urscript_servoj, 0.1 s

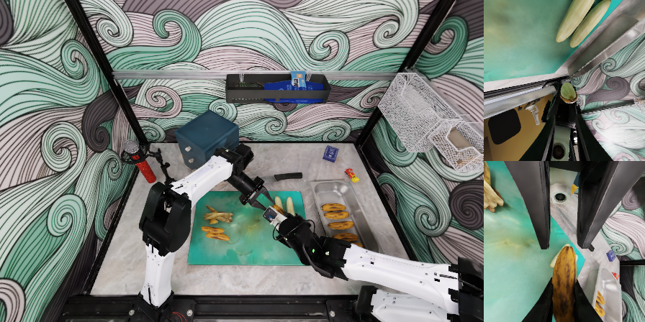R joints 56 74 35 -4 36 -15, 262 -86 125, 82 17 -54, 51 -62 59, 25. L joints -31 119 101 -66 56 -64, 285 -32 165, -38 -74 -56, 60 -65 46, 29. Camera -58 58 799, 65 0 -76, 0 -100 0
servoj([0.9827, 1.2845, 0.6026, -0.0750, 0.6364, -0.2682]) # right
rq_move(187) # right
servoj([-0.5408, 2.0816, 1.7624, -1.1448, 0.9755, -1.1191]) # left
rq_move(177) # left

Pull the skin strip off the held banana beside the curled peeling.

rq_move(190) # right
servoj([-0.5849, 2.0846, 1.7233, -1.0363, 0.9803, -1.2086]) # left
rq_move(175) # left
